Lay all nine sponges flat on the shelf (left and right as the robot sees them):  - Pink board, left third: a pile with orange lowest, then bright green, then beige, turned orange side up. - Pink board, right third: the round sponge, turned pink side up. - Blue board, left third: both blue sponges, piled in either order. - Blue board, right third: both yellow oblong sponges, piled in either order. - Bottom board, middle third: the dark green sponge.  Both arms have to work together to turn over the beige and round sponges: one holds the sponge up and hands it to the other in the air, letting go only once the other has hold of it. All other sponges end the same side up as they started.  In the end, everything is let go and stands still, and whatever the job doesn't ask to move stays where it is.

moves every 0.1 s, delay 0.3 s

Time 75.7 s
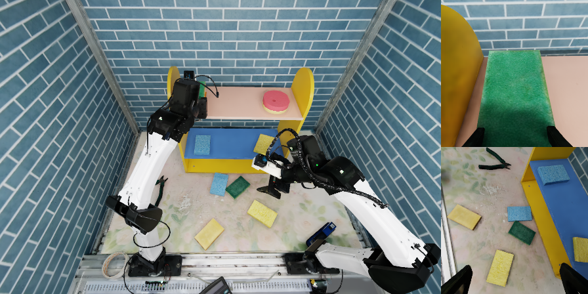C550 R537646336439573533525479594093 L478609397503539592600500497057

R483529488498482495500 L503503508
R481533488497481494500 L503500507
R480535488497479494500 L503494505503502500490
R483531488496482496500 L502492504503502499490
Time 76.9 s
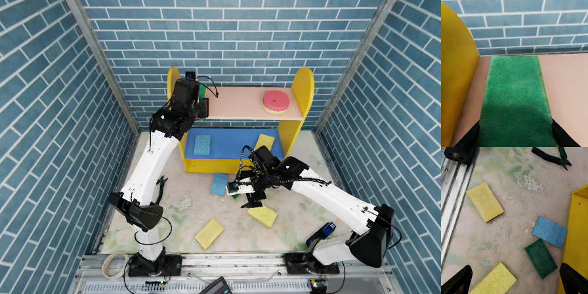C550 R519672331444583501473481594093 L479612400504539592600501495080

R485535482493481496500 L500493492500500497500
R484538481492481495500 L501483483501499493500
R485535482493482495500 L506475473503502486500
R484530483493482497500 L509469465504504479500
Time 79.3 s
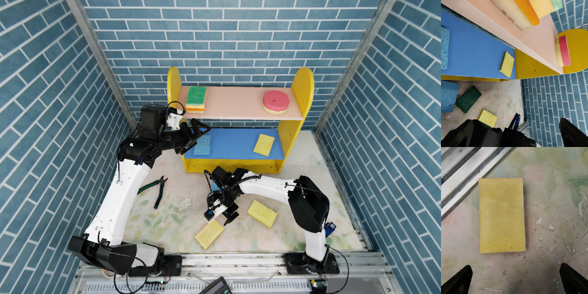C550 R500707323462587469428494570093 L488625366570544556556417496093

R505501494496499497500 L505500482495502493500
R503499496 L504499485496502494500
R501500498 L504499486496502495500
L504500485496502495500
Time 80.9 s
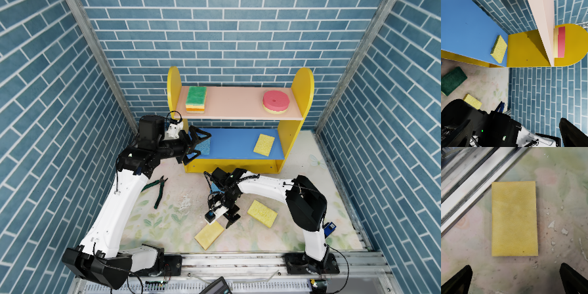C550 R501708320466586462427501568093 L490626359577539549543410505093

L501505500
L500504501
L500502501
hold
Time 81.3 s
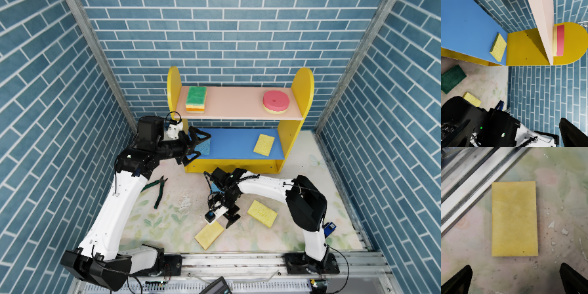C550 R501708320466586462427501568093 L490626358578540549542410506093

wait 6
R493512498501501502500
R485525495502501503500
R487524494502501503500
R492528491500501500500
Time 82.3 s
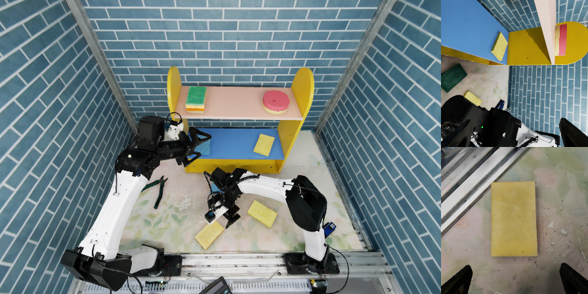C550 R501708320465586463427500568093 L490627358578540548543410507093

R496527492499502499500
R499525493499502498500
R502524491498502497500
R503516494498502497500
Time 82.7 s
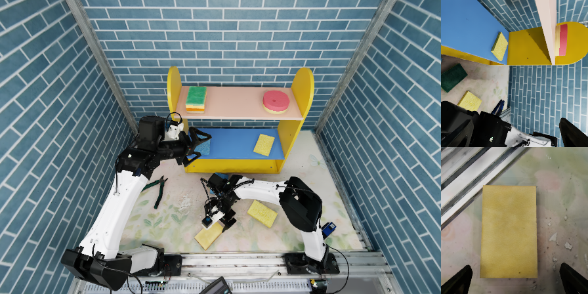C550 R497715317464586464426497567093 L490627358578541548543410507093

R503509497499502498500
R504506499499502498500
R505505499499502498500
R505505498499502498500
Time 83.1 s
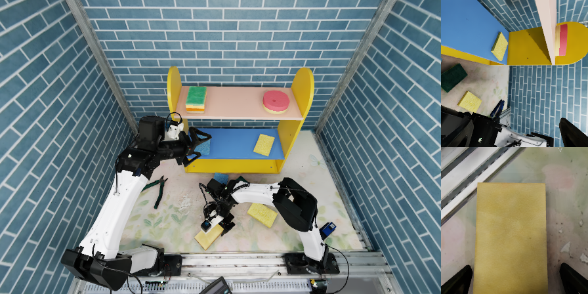C550 R496720315465586463426498567093 L490627358578541548543410507093

R505505498499502498500
R505504498499502498500
R504502499
R502501500500501499460
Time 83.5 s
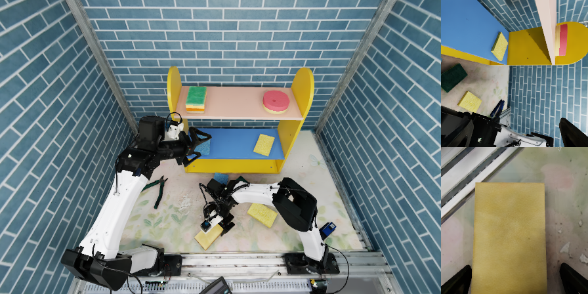C550 R496721315465586463426498567093 L490627358578541548543410507093

R501500501500500500460
R500499501500500500466
R500499501500500500484
R500499501501500500485
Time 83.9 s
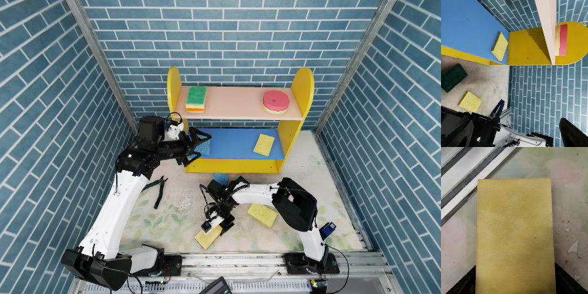C550 R497722315466586462427500568066 L490627358578541548543410507093

R500499501501500500485
R504489499499500498490
R508478497498500497490
R508459503499500499490
R505441511502500502490
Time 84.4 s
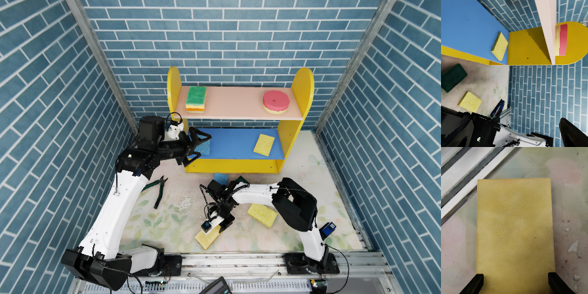C550 R497722315466586462427501568056 L490627358578541548543410507093

R500445512503499505490
R500459509503499505490
R503479502
R504489499
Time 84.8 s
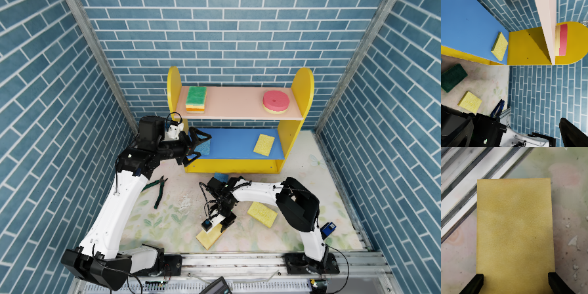C550 R499714315468586461427504568057 L490627358578541548543410507093

R501490500
R500489501
R499490502
R498490503502500503490
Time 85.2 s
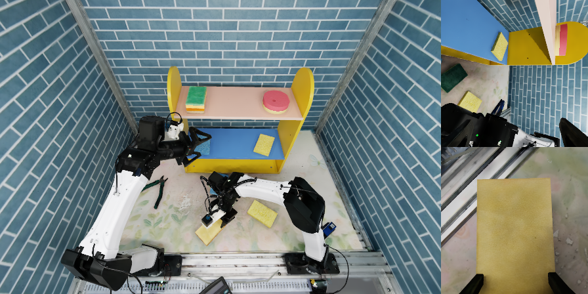C550 R499709316467586462427502569057 L490627358578541548543410507093

R497490503
R497493502
R498497501
hold
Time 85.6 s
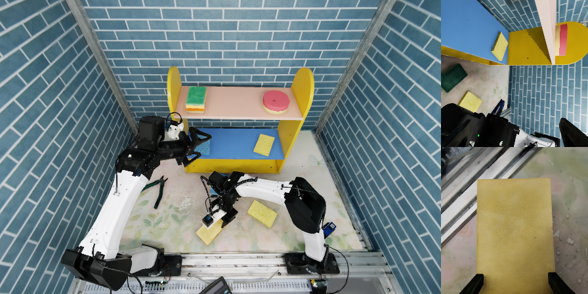C550 R500708316467586462426502568057 L490627358578541548543410507093

hold
hold
hold
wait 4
R501502500
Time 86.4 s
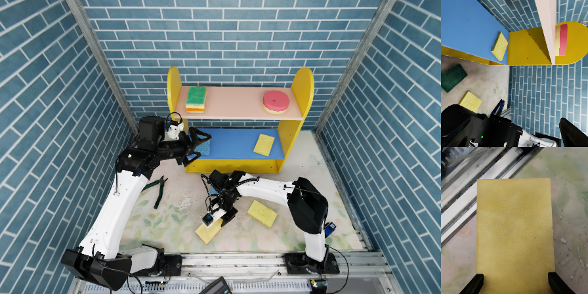C550 R499706317465586463427500568057 L490627358578541548543410507093

R501502499
R500490503501500507490
R499478506503501514490
R504467513506503521490
R506460518508505526490
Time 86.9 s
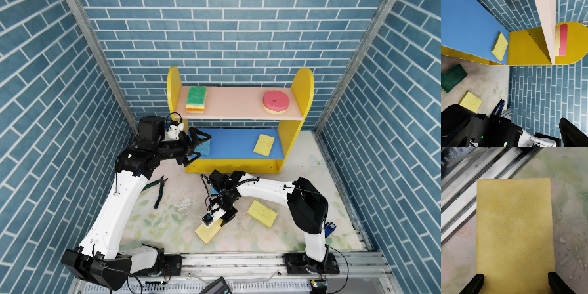C550 R499706317465586463427499568056 L490627358578541548543410507093

R508460522509506527490
R509462524509506527490
R502474517507502520490
R503474517508502519490
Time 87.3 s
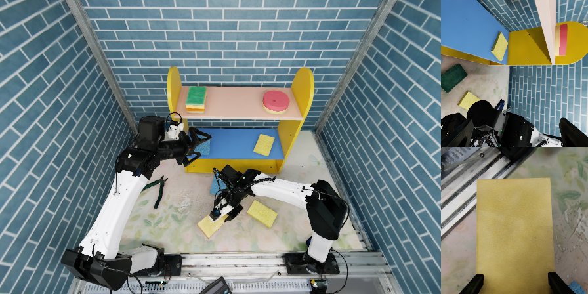C550 R503698321448581471433483572056 L490627358578541548543410507093

R505471518509503520490
R505477513507502517490
R507470518509503519490
R507466520511503520490
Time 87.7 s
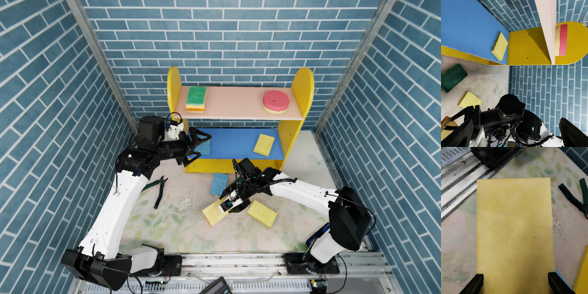C550 R506689328432571482444465575057 L490627358578541548543410507093

R506474515509502516490
R508469518511503518490
R508466520512504520490
R507474516509503516490
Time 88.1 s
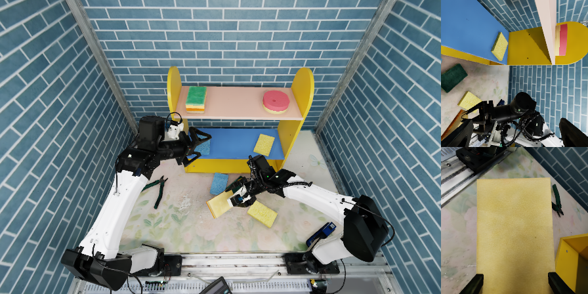C550 R511682334421560492455451575057 L490627358578541548543410507093

R508468519511504517490
R508464520513504519490
R508471516511503516490
R510466519513504517490
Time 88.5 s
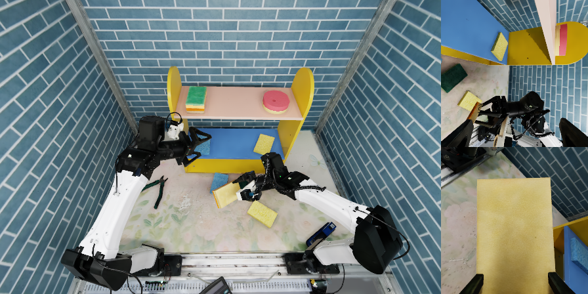C550 R515674339412548502468438572057 L490627358578540548543410507093

R510462520515504518490
R509468517512504516490
R511464518514505516490 L506504492494499494500
R513460519517505518490 L513509483488499489500
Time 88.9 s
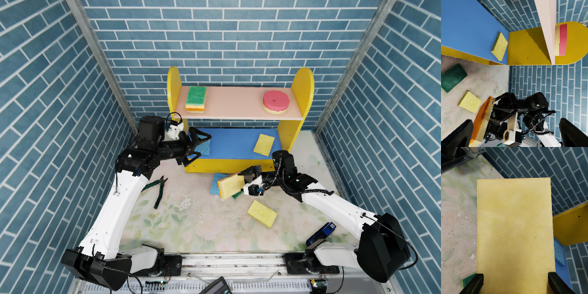C550 R519667345407535512481428566057 L490627358578540548543410507093

R511467515514504514490 L512510483489499490500
R510474514513504513490 L516513476485501488500
R510479513512503511490 L520513473484502485500
R508485511509503509490 L518513476485502488500
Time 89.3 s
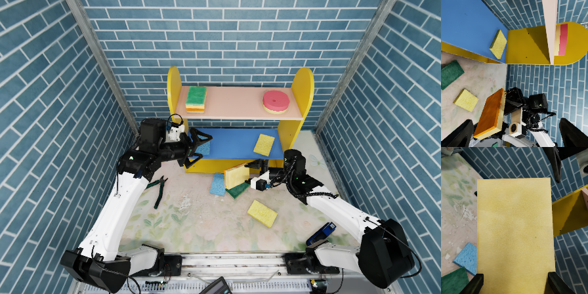C550 R524659351404520522497419559057 L492629356579539547539409511093

R505488508507502506490 L519513473483502486500
R500491504505500504490 L519510473483501484500
R499496503503500503490 L516511476485501487500
R499498503 L515508477485502487500
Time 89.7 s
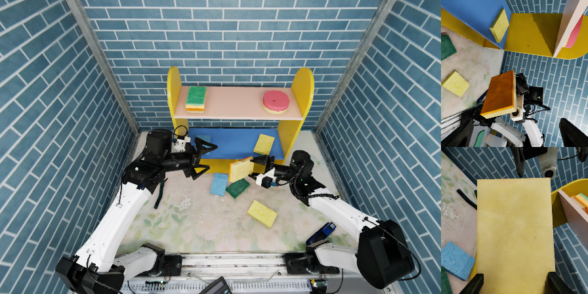C550 R527654355404509527506414551057 L497633349584537541529407523093

R500499504 L515504482487501487500
R500500504 L515508479486502487500
R500501503 L512507482488502489500
R500501502 L510505492492501492500
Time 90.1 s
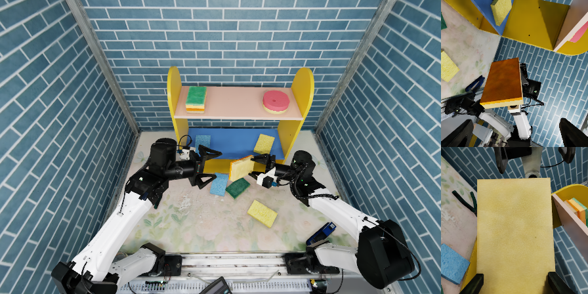C550 R527652355404506526508413549057 L502635342588531535518408535093

L510505498494500495500
L510508500495501497500
L509512502495500498500
L508516504495499499500
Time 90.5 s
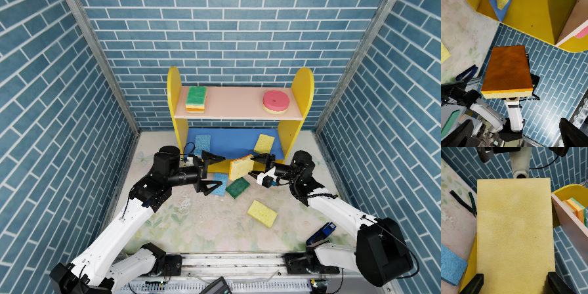C550 R527652355404505527509413548057 L506637338591526532510410543093

L508516504495499500500
L508515504495499500500
L505514504496499500500
L503512503497499500500
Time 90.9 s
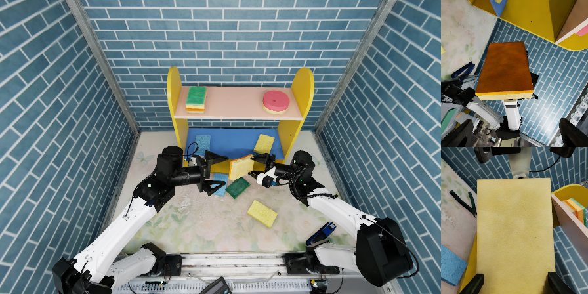C550 R527652355404505527509413548057 L509637338592524530509411545093

L501511502497499501500
L501511501497499501500
L500511501496499501500
L500511500497499501500
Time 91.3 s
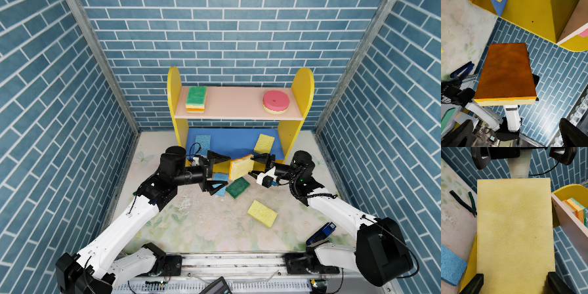C550 R527652355404505527509413548057 L511638339593524529508411545093

L500510500497499501500
L500508500
L500503500
hold
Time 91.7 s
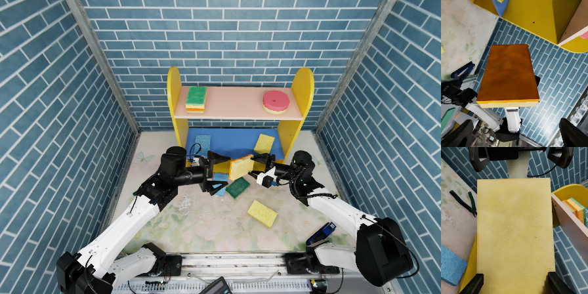C550 R527652355404505527509413548057 L511640339592525529509412547093

hold
hold
L507501506501499499500
L513502511
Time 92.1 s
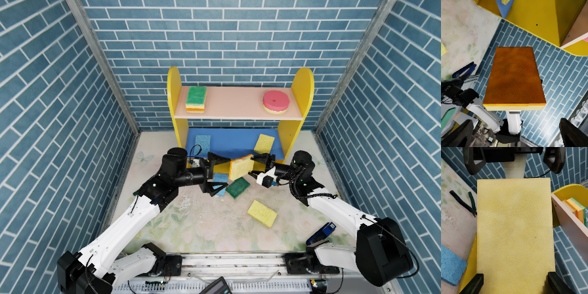C550 R527652355404505527509413548057 L511641339592525530509413548093

L515503514
L513504514
L510500511
L508497509502499498500
L507497508
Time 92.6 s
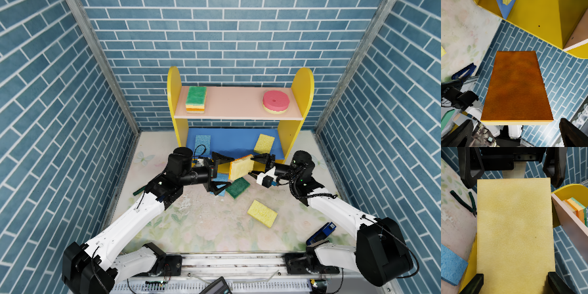C550 R527653355404505527509413549057 L514644342592526529509413549093

L506497507
L506498506
L506498506
L507499506501500500500
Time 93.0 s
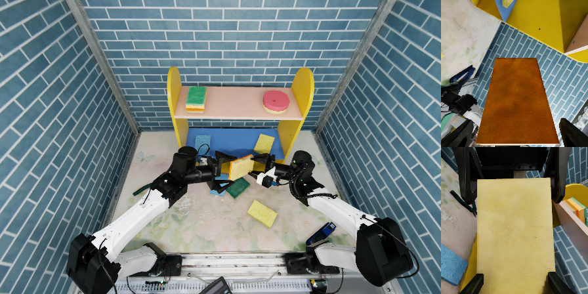C550 R527653355404505527509413549057 L517645344592526530508413549093

L505498505
L503496503
L501492503
L501491502
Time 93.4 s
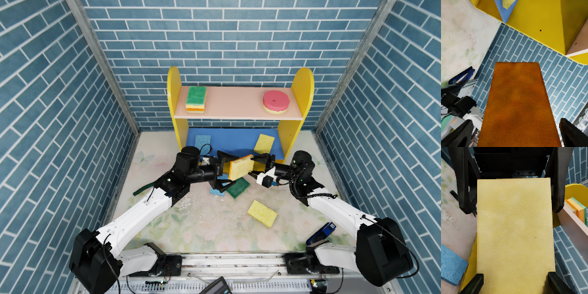C550 R527653355404505527509413549057 L519647345592526530509414549093

L501491502
L501491502502500498460
L501491502502500498460
L501492502502500499465
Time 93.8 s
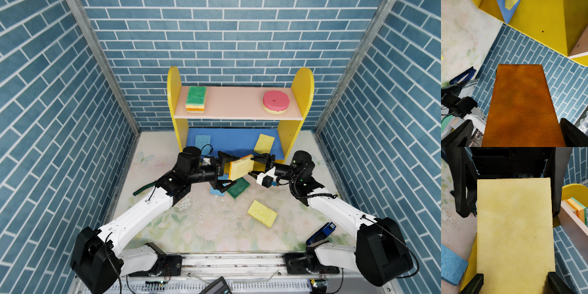C550 R527653355404505527509413549057 L519647346592527530509414550093

L500495500501501499484
L500495500500501499485
L500495500500500499485
L500496499
